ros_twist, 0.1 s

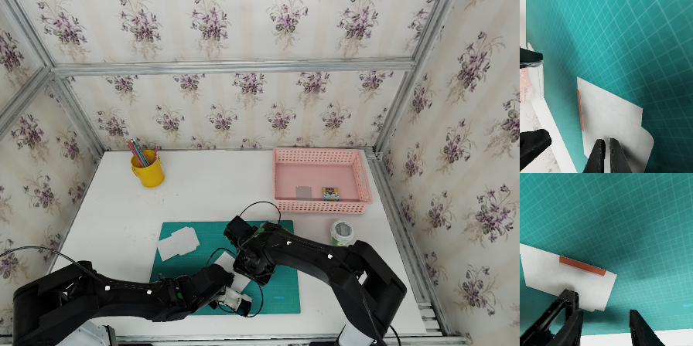R 201 -50 55, 5 17 -98, -43 -89 -18, 40. L 205 12 19, 55 -43 -72, -58 43 -70, 3. Camera -115 -77 881, 64 0 -76, -1 -100 0

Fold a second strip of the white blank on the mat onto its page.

right_twist: {linear: {x: -0.001, y: 0.006, z: -0.046}, angular: {x: 0.00, y: 0.01, z: -0.42}}
right_gripper: {position: 0.044}
left_twist: {linear: {x: -0.002, y: -0.004, z: 0.000}, angular: {x: 0.00, y: 0.00, z: 0.00}}
left_gripper: {position: 0.003}
